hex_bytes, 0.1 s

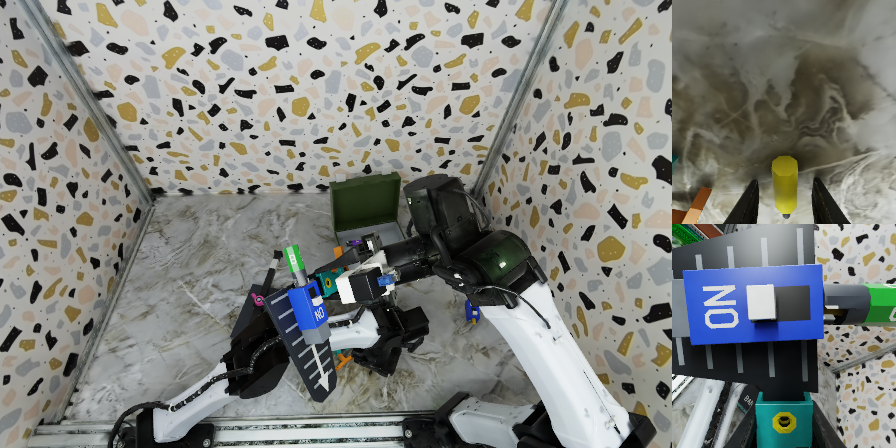R -11 435 253, -93 36 -8, -29 -60 75, 34. L 92 870 275, -1 100 -3, 90 0 -43, 34. Camera 884, 0 77 64, 100 0 0

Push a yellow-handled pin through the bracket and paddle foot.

800800800800800800FFF80C7F88007FF8087FCC52
